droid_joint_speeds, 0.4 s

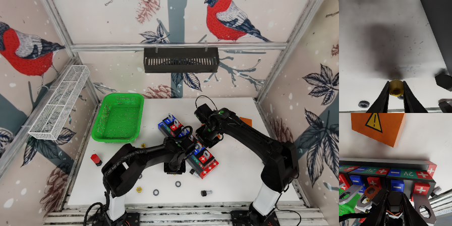R joints 34 102 91 -68 -2 87, 311 -98 143, 13 12 -98, -80 -58 -17, 26. L joints -51 108 70 -50 0 -49, 214 42 23, 2 -1 -100, -3 -100 1, 24. Camera -111 72 887, 64 -1 -77, -2 -100 0

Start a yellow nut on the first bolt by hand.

[0.00, 0.00, 0.01, -0.01, 0.00, 0.00, 1.00, 0.01, -0.44, -0.46, 0.62, 0.03, -0.43, 1.00]
